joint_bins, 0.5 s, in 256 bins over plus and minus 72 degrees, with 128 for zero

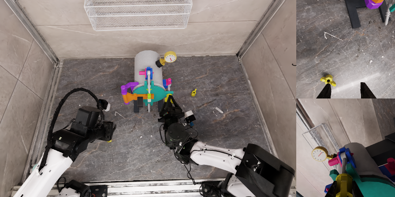R joints 53 94 36 57 54 116, 348 -71 207, 100 -2 -1, -1 43 -90, 21. L joints -21 63 50 -46 5 -11, 254 184 156, 43 -29 -85, -26 -95 19, 38. Camera 33 30 838, 45 -2 -89, -4 -100 0

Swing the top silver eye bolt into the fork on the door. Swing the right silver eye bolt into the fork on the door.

128 128 128 128 127 129 28 129 134 131 115 124 97 107
